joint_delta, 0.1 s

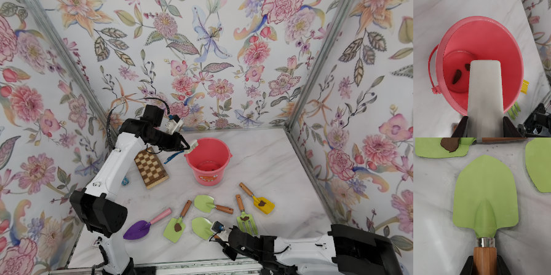R joints 71 71 11 17 9 10, 117 -49 14, 39 63 -68, 84 -54 -1, 21. L joints -18 113 122 -70 33 -8, 406 77 268, 23 -63 -74, -39 -76 52, 33. Camera -58 -13 822, 68 -1 -73, -5 -100 -3

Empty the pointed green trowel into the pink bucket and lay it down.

R502534487561517507479 L500500500500500500467
